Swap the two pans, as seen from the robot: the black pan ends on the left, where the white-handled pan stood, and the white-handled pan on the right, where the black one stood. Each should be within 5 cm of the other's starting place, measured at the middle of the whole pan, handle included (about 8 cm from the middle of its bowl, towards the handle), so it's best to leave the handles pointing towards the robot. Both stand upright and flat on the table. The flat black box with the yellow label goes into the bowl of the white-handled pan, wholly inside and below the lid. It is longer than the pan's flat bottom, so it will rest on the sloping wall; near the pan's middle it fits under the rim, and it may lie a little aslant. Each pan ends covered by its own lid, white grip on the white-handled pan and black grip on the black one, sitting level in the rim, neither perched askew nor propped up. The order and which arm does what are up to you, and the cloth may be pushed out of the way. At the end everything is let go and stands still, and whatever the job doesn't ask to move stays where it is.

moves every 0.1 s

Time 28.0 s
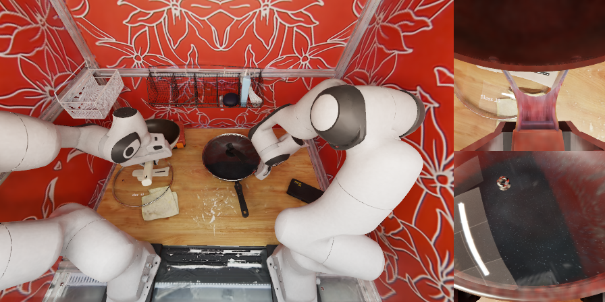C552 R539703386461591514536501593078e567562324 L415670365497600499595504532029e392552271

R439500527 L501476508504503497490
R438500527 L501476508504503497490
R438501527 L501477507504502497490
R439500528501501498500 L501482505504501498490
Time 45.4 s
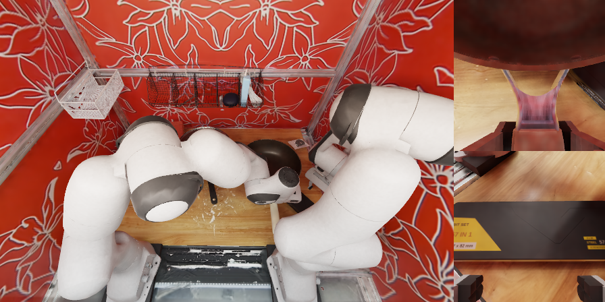C552 R604704346471593476438500578078e574558313 L549701339502599517600499492029e465576302

L491515508
L491515508
L491514507
L493510504
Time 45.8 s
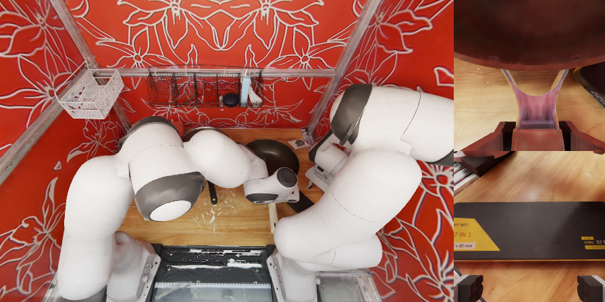C552 R604704347470593477438500578078e574557312 L547704341502598517600500492029e465576303

L496506501
L496505499
L497505498
L497504498
L497504498
L497504498
L497504498
L497504498
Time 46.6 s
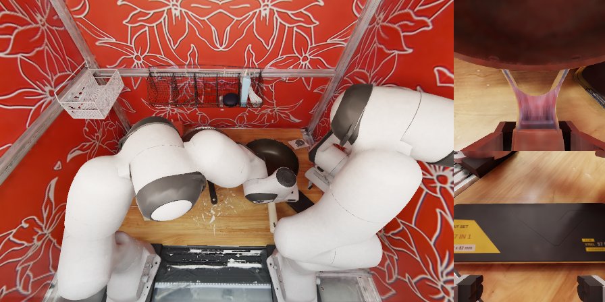C552 R603704346470593477438500578078e574557312 L547704342502598518600500492029e466577303

L497504498
L497503498
L498502499
L498501499
L498501499
L498501499
L498501499
L498501499
L498501499
L498501499
L498501499
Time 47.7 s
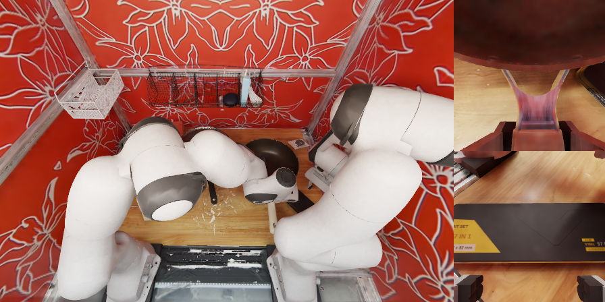C552 R604704346470593477438500578078e574557312 L547705342501598517600500492029e466577303

L498501499
L498501499
L498501499
L498501499500500500527
L498501499500500500527
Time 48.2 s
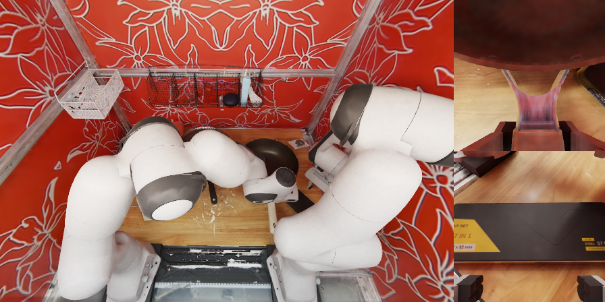C552 R604704346470593477438500578078e574557312 L547705341502599517600500493029e466577303

L498500499500500500527
L501498499501501500507
L505489500
L506483500
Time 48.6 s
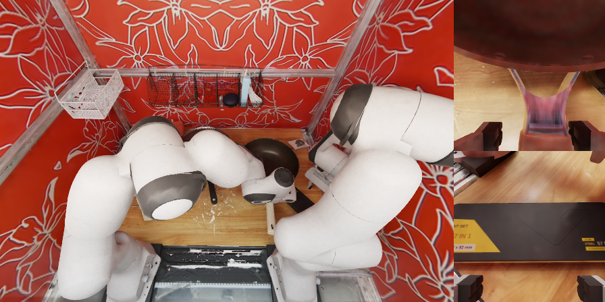C552 R604704346471593477438500579078e574557312 L545706341500599516600501494056e465576303

L506468500
L505456499
L513448494499512500500
L520445490497523501500
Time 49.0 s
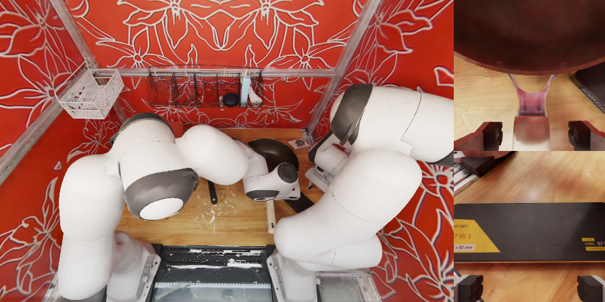C552 R604704346471593477438500579078e574557312 L548696341502599516599500490056e462573302

L530455485496534501500
L538466484496540502500
L547490482500541500500
L554510480503540499500
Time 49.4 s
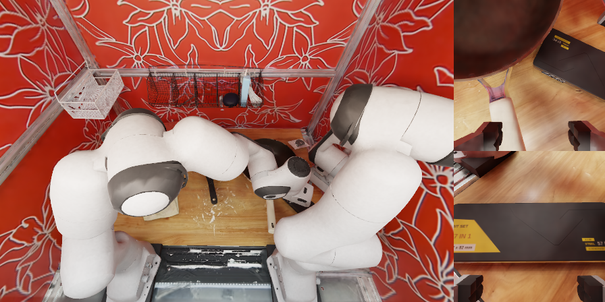C552 R604704346471593477438500579078e574557312 L556686335507599512589499455056e459571303

L556530480507535497460
L559543482509532494460
L555547486509526493467
L551544489509522493489
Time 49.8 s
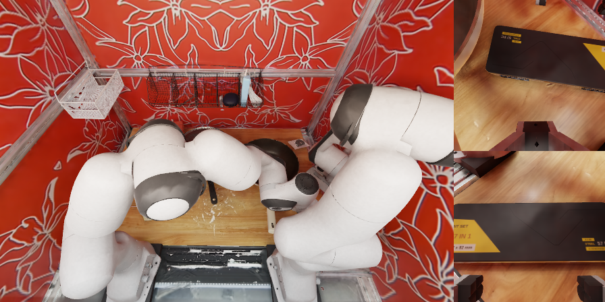C552 R604704346471593477438500579078e574557312 L568696327515598514573498432000e467579304

L542534495509517494506
L535524499508513494506
L527513502507510496506
L521505504506507497506
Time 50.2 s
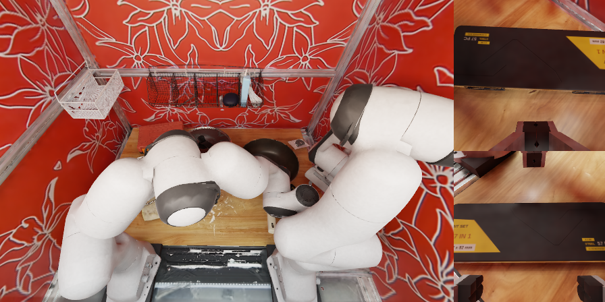C552 R604704346471593477438500579078e574557312 L574704325520597516567498425000e473586304

L517500505505506498506
L515498505505505498506
L513499505504504498506
L512500504504504498506
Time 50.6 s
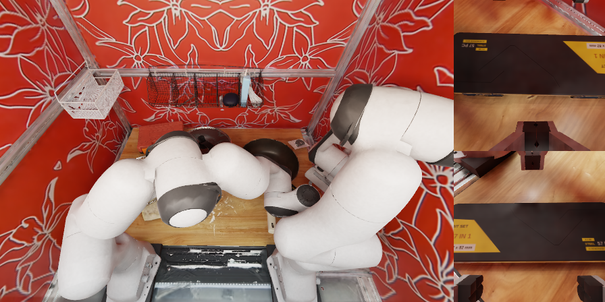C552 R604704346471593477438500579078e574557312 L576704326522596517565499424000e474587303

L510501503503504499506
L508502501502503499506
L505502500501501500506
L502501501501500500506
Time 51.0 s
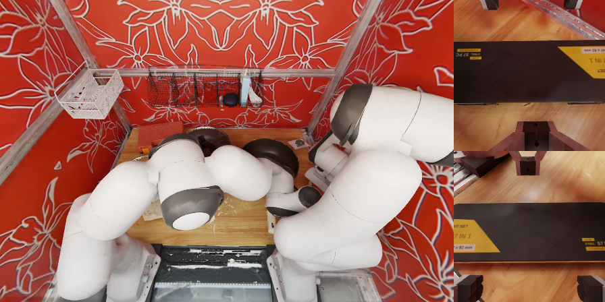C552 R604704346471593477438500579078e574557312 L579704326523596519563500422000e475588303

L500500501500500500506
L499499501500500500506
L499498500500499500506
L498498500500499500506
L498499500500499500506
L498499499500499500506
L498499499500500500506
L498499499499500500506
L498499499499500500506
R502506504500499501500 L498504499500499500506
R504511508499498501500 L498509499500499500506
R504518508 L498515499500499500506
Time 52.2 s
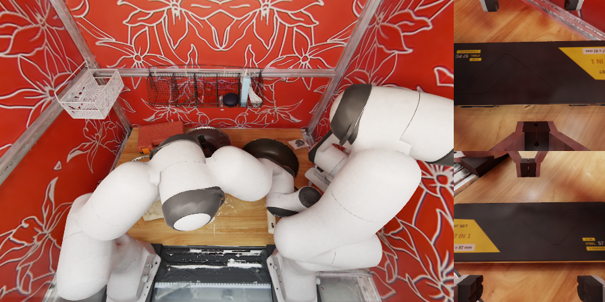C552 R604704347471593476438500579078e574558313 L579705326523595519563501422000e476589303

R504524508 L499521499500499499506
R504527506 L500525499500499499506
R505529504 L501527499500499499506
R505526503 L502525500500499500506
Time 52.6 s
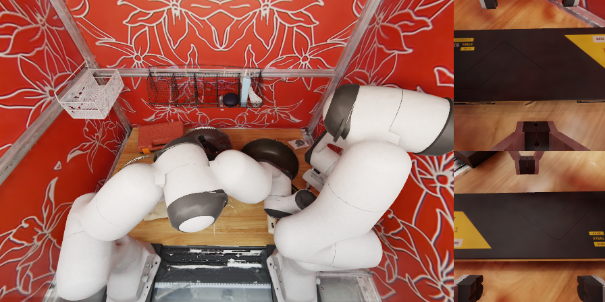C552 R603710347471593475438502578078e574561320 L577711326523596519562500422000e477592303

R505523502 L504521500500499500506
R504519502501499503500 L506517501500499499506
R503516502501499503500 L507513502500499499506
R503511503501499502500 L507509502500499499506
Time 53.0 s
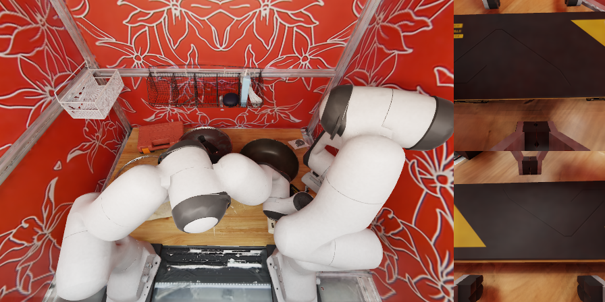C552 R603715346471592474438502578078e575564325 L577715326522596518562500422000e479595303

R503508504 L506506502501499499506
R503505505502498502500 L506504502501499499506
R503504505502499502500 L505504502500499499506
R503504505502499502500 L505504501500499499506
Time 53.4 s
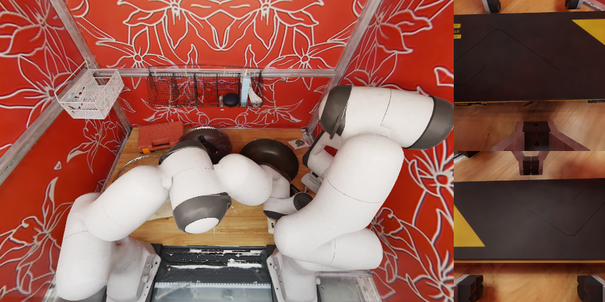C552 R603716346471592474438502578078e576565326 L578715326523596518562500422000e479595303

R503504505502499502500 L505504501500499499506
R503504504 L504504501500499499506
R502503503 L503503501500499499506
R501502501 L502502500500499500506
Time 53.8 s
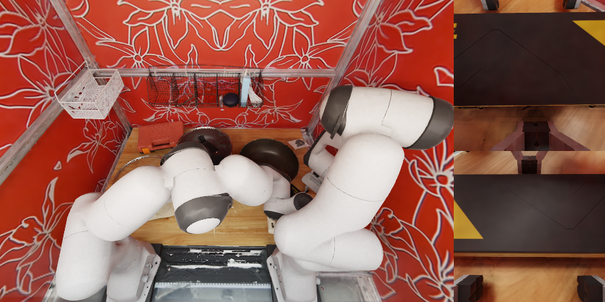C552 R604716347470592476437500578078e577565326 L579716326523595518563500422000e479596303

L501500500500500500506
L500499500500500500506
L500499500500500500506
L499499500500500500506
L499499500500500500506
L499499500500500500506
L499499500500500500506
L499499500500500500506
L499499500500500500506
L499499500500500500506
R495498496 L502499502500500500506
R491497493 L504498504500500500506
R489498491 L506498505500500500506
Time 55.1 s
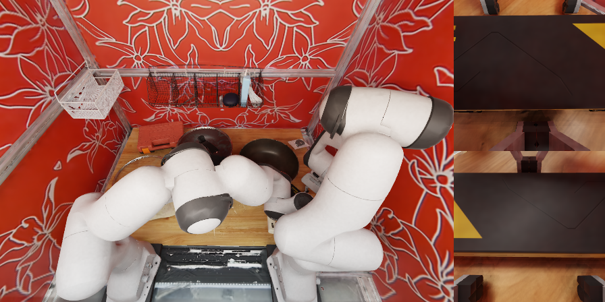C552 R604717347470592475437500578078e577566327 L579716327524595519563499422000e480597303

R488498491 L506499505500500501506
R488497492 L506501505500500501506
R490497493 L505503506500500501506
R490496492 L505503507500500502506
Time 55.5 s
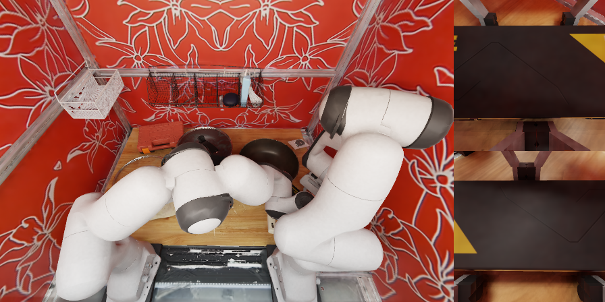C552 R601717345469591474437500578078e577566327 L581715327525595519563499423000e480597303

R491497491 L505502508500500502506
R490497490 L506501509499500502506
R488498487 L507499510499500502506
R485498484 L509498512499501501506
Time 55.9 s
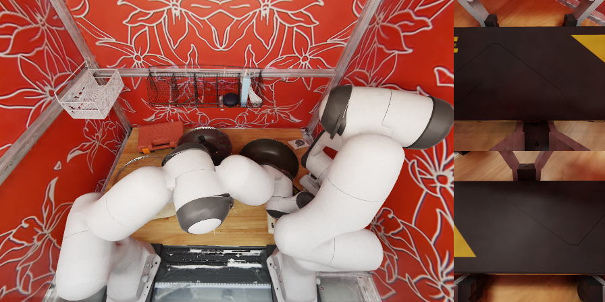C552 R601717345470592476437500578078e576565326 L581715328524595520564500423000e480598303

R483499482 L511497514499501501506
R482492478 L514485513499501500506
R482485475 L517473513499501500506
R484472471 L519460509499501499506
